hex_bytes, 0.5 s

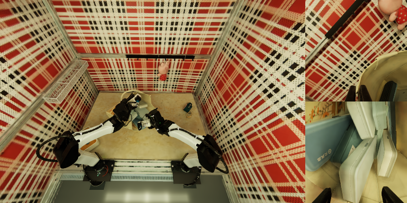R -33 722 423, -48 63 61, -17 -75 64, 61. L -143 557 519, 16 -6 99, 70 71 -7, 5. Camera 895, 1 77 64, 100 -1 0

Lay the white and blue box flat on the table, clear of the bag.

7627AB95E86A8268244DA802802800800800800FFF
